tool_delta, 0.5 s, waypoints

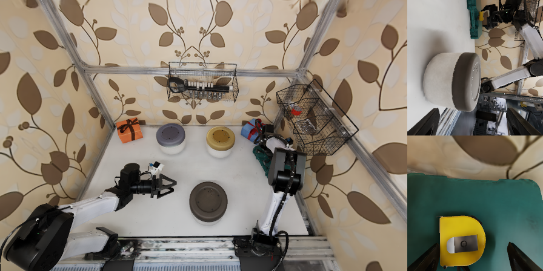R 429 780 540, 61 78 13, 27 -5 -96, 80. L -124 709 325, 96 25 12, 26 -96 -5, 79. Camera 863, 2 75 66, 100 -2 0

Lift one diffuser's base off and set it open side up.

R424612401516466465486 L471482539485475497497
